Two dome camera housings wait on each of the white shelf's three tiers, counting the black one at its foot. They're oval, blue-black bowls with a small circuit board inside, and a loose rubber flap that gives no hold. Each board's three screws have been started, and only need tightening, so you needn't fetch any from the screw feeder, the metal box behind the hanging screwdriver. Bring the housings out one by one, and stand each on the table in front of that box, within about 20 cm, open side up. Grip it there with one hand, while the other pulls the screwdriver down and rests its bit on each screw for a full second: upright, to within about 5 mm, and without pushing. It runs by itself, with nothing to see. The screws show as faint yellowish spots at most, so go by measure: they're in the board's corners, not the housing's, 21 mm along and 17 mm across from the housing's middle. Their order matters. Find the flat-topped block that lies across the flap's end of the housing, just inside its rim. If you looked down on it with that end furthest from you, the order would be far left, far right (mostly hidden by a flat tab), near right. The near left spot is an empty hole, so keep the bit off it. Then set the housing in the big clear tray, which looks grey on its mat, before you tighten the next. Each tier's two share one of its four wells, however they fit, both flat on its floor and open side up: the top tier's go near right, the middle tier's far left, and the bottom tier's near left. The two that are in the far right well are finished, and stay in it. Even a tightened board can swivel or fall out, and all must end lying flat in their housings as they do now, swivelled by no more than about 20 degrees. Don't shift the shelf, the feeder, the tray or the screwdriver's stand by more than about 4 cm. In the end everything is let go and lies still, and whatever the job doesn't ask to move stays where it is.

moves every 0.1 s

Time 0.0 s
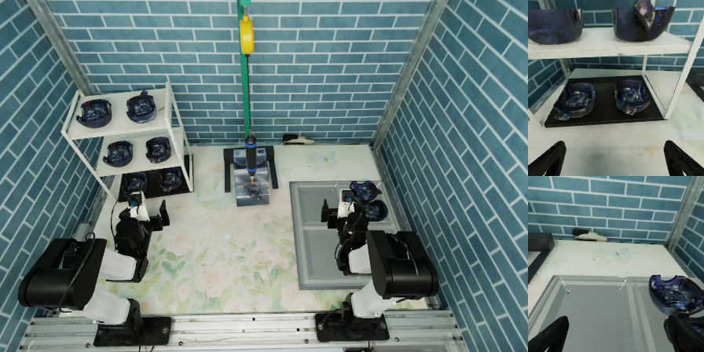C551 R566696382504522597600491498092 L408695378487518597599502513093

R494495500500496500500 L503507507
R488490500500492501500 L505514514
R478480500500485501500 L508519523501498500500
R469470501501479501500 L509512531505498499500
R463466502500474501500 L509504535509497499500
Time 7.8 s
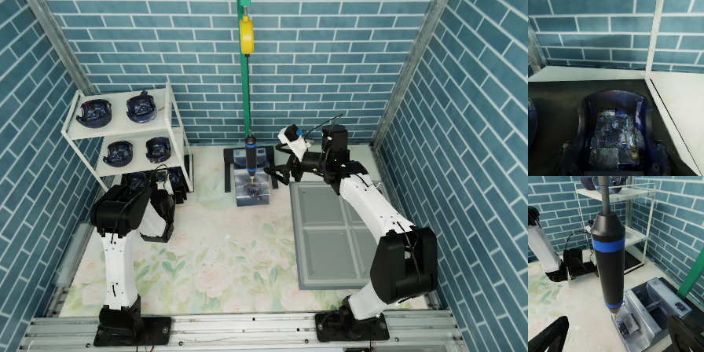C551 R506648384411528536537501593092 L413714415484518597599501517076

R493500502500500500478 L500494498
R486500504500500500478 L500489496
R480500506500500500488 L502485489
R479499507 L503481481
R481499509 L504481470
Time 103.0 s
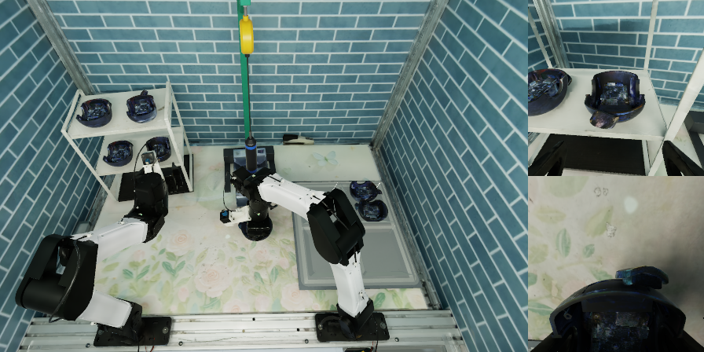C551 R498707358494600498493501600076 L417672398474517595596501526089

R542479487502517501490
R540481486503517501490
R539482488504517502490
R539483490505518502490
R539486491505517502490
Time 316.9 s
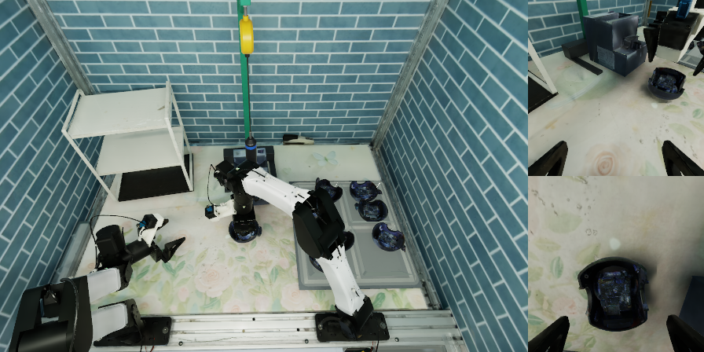C551 R484705363492600499482499598091 L434699354566528569572500431089

hold
hold
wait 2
R500505500500497500500
R500510499500494500500
R500517499501492501500
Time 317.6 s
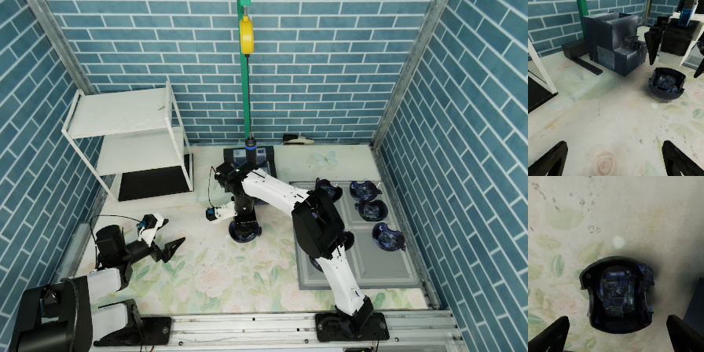C551 R485707362494600498479501598091 L434699354566528569572500431089

R498521500501492501500
R496515502502494502500
R494511505502496503500
R494510505503498503500
R495511504502498503500
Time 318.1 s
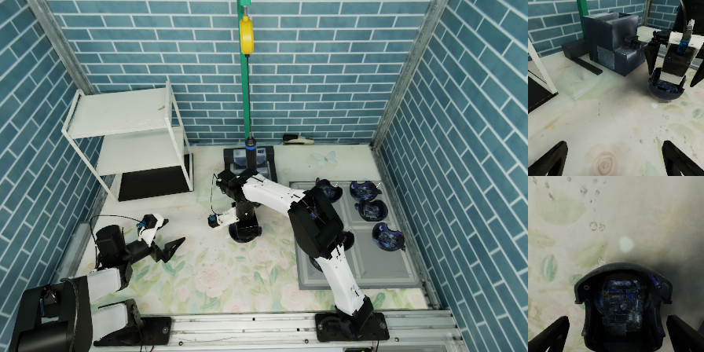C551 R486714361494600497474501597091 L434699354566528569572500431089

R495509503
R495507504
R495506504
R496507503
R497508502
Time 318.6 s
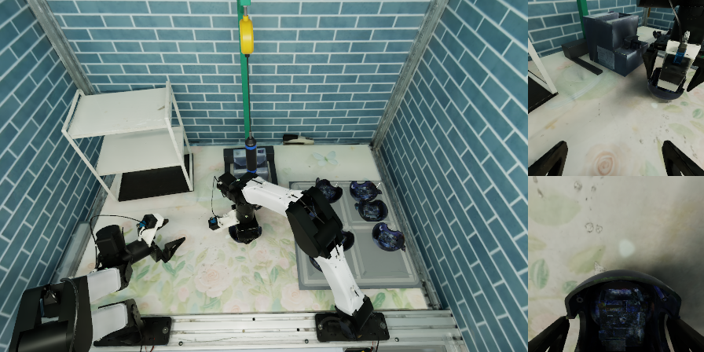C551 R486717361494600498473500596091 L434699354566528569572500431089

R497509502
R496506502
R496503503
R496501503
R497499502
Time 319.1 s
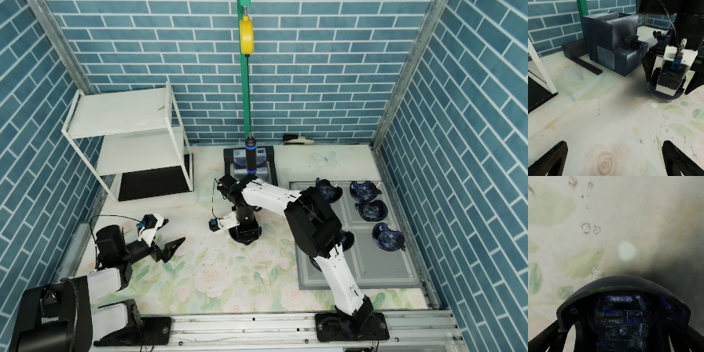C551 R486720361494600498473500596091 L434699354566528569572500431089

R497499502
R497500502
R498499501
R498499501500500501490
R498499500500500500490
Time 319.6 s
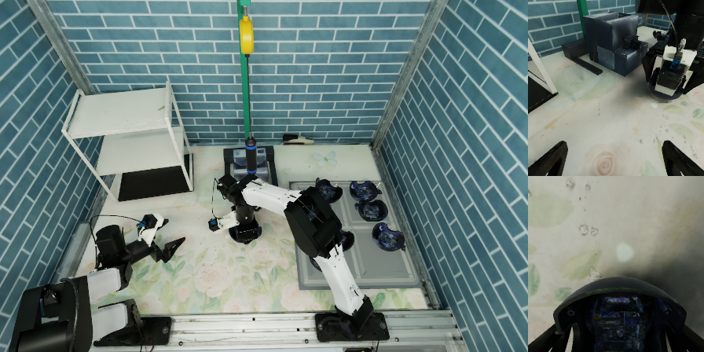C551 R485720362493600499473499596084 L434699354566528569572500431089

R499499500500500500495
hold
hold
hold
R499499500500500500482
R499499500500500500482
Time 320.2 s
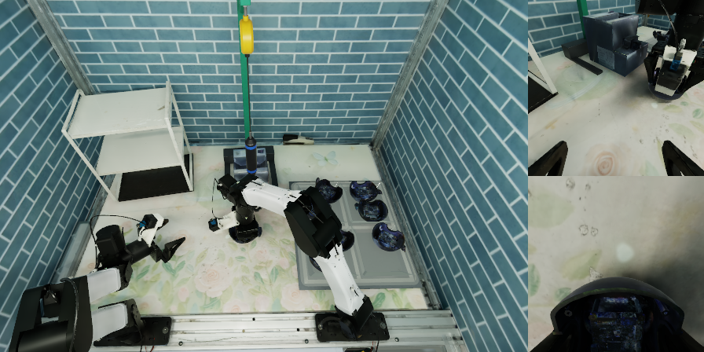C551 R485720362493600499473499596076 L434699354566528569572500431089

R499499500500500500488
R499499500500500500489
R499499500500500500489
hold
hold
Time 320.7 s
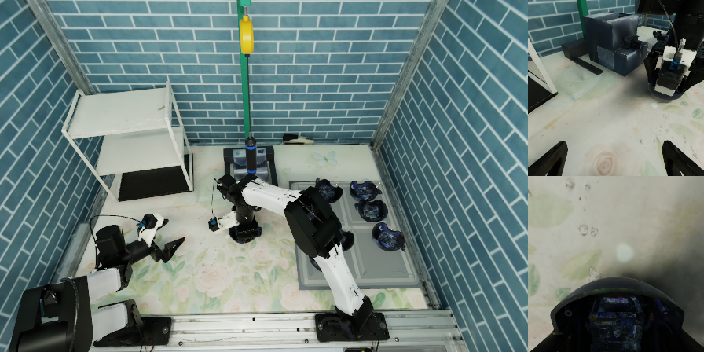C551 R485720362493600498473500596076 L434699354566528569572500431089

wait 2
R500487500
R501475500
R513462497500504501490
R526453493500506501490
R538453489500509500490
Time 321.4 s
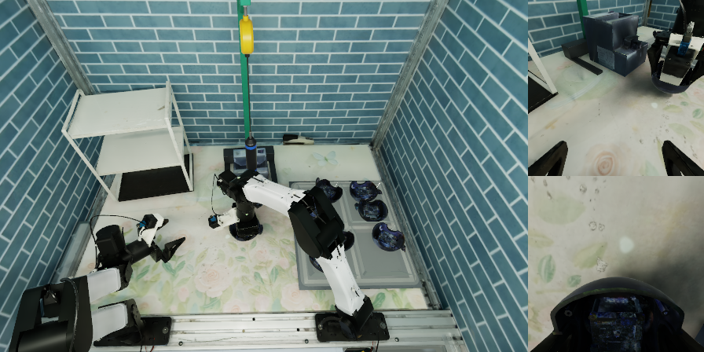C551 R487712361493600498474500597076 L434699354566528569572500431089

R545454489501511501490
R548462489501512501490
R536476491500509500490
R536482491500509500490
R538485490500510500490
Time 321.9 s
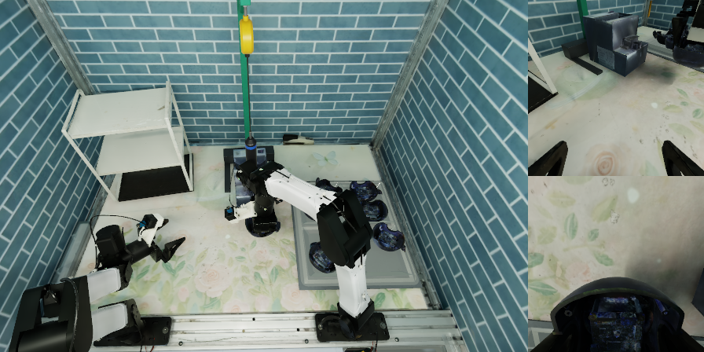C551 R502702358493600498486501599076 L434699354566528569572500431089

R546484487501512500490
R535482492502510501490
R535485493503510502490
R538491491502510501490
R546495487501511501490
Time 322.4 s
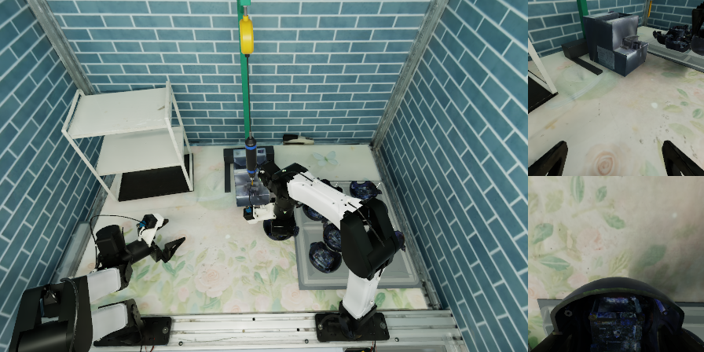C551 R517699354494600498498502600076 L434699354566528569572500431089

R535493493503510501490
R533492494504509502490
R535494493504509502490
R543497490503511501490
R535496493503508501490
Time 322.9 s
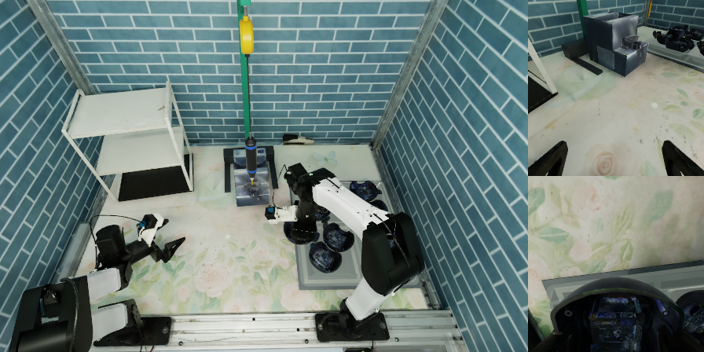C551 R532698351493600499513502599076 L434699354566528569572500431089

R533495493503507501490
R536497492503507501490
R544498488502509500490
R534497490502506500490
R532497489502505500490
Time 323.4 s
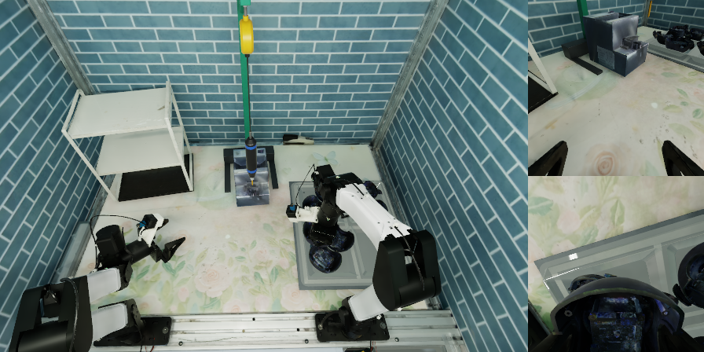C551 R545697349493600502525500597076 L434699354566528569572500431089

R536498487502506500490
R544499484501508500490
R534498487501506500490
R532499487501505500490
R534500485500505500490
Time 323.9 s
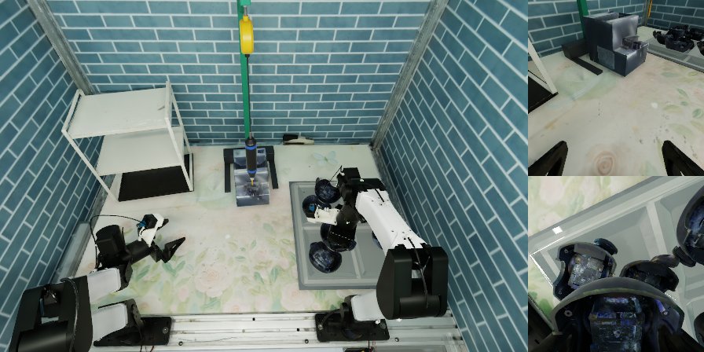C551 R559697347493600503536500593076 L434699354566528569572500431089

R542501482500508500490
R532499485501505500490
R530500485501504500490
R532501484500504500490
R539502482500507500490
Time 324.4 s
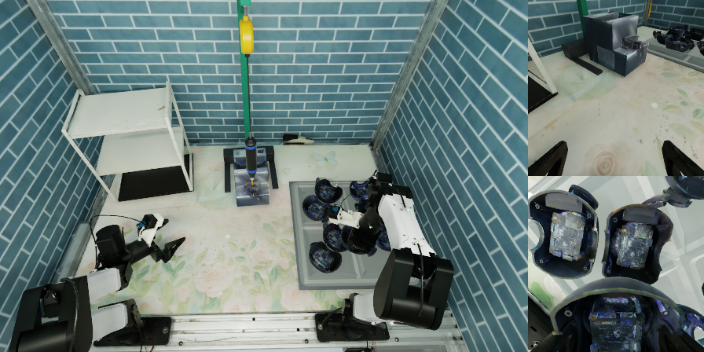C551 R575697344493600504549500587076 L434699354566528569572500431089

R529502484500504500490
R523506486500502500490
R519509487500501500490
R520512488500503500490
R519512490
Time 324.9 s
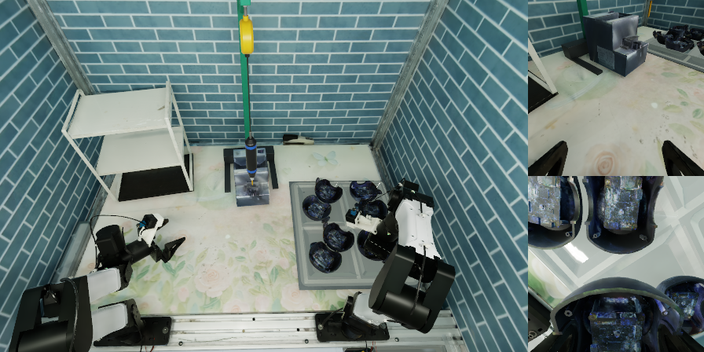C551 R586698340493600505555500583076 L434699354566528569572500431089

R515511493500502500490
R512509494
R509509495500501500490
R508509495
R507509495500501500490
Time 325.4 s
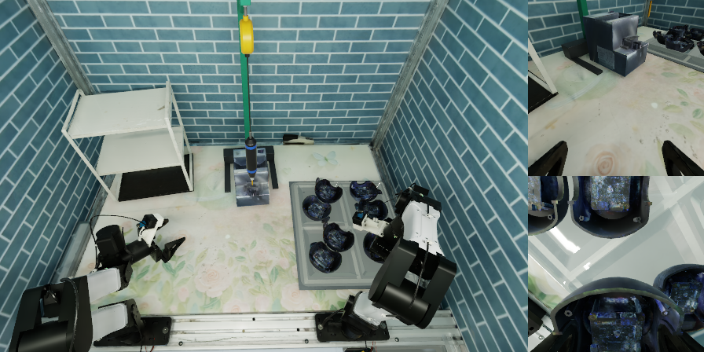C551 R590701339493600505557500582076 L434699354566528569572500431089

R507509494
R507509494501502500490
R504508494
R502506495
R500504496
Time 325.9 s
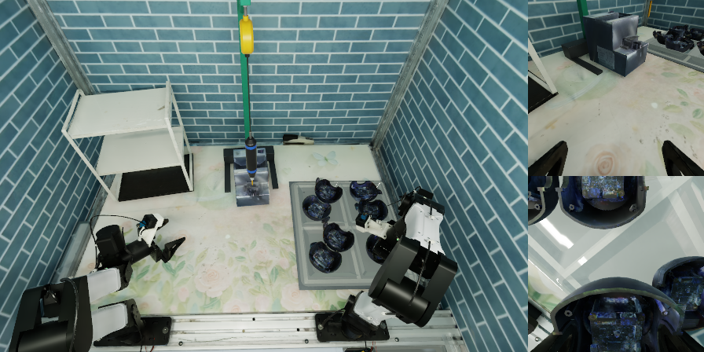C551 R593702339494600505559499581076 L434699354566528569572500431089

R499504496
R499504496
R499504496
R499502496
hold
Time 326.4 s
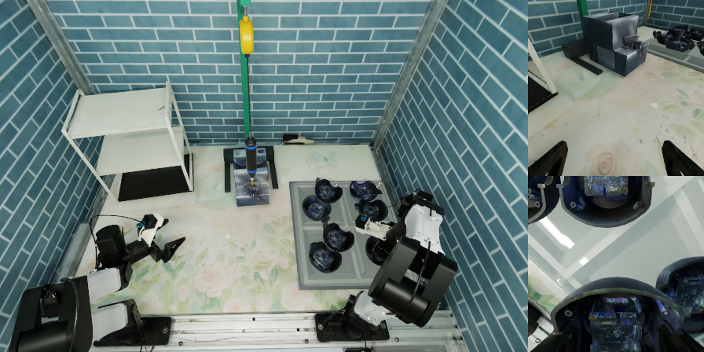C551 R592704338493600505559500581076 L434699354566528569572500431089

hold
hold
hold
hold
hold
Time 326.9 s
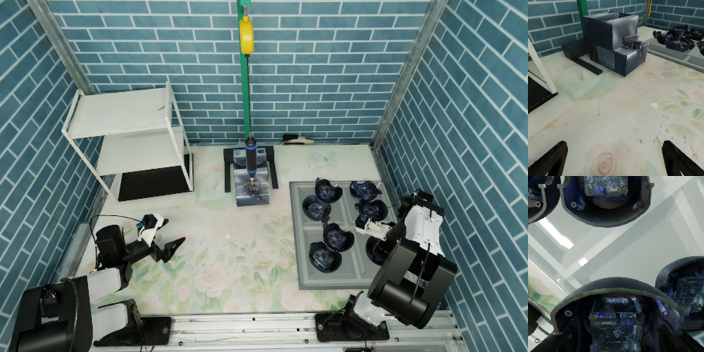C551 R592703338493600506559499581076 L434699354566528569572500431089

hold
hold
R501508500
R502516500
R502522500
R503523502
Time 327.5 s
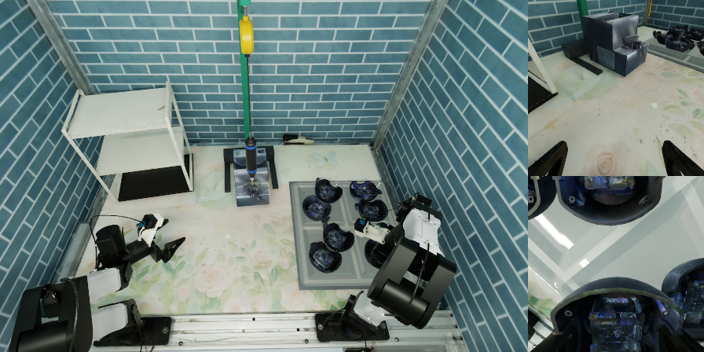C551 R592707336493600505559500581076 L434699354566528569572500431089

R503518504
R503516505
R503515505
R502516503
R501513502
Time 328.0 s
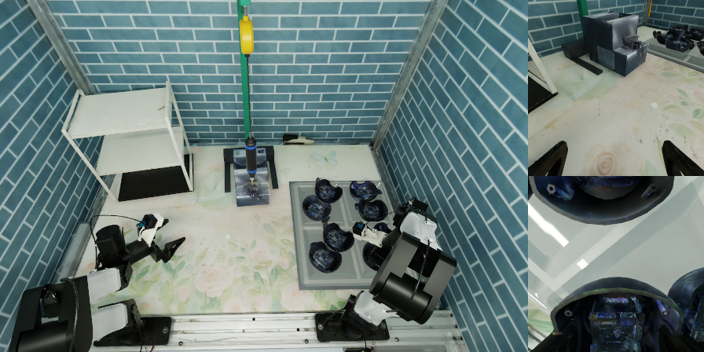C551 R593713337494600506559499581076 L434699354566528569572500431089

R501511502
R501511502
R501511502
R500512501
R500512501
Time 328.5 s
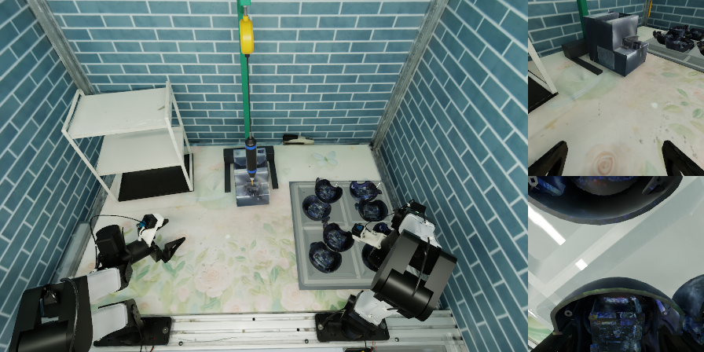C551 R593715337494600507559498581076 L434699354566528569572500431089

R500510501
R500507501
R501505501
R500504501
R499504500498499501514
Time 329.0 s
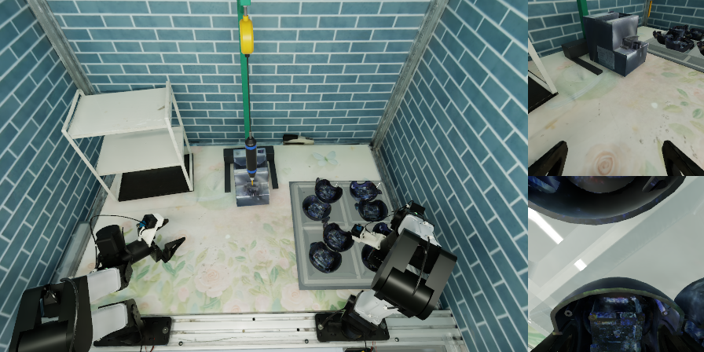C551 R593717338494600507559498581077 L434699354566528569572500431089

R499504500498499501506
R500503500
hold
hold
hold
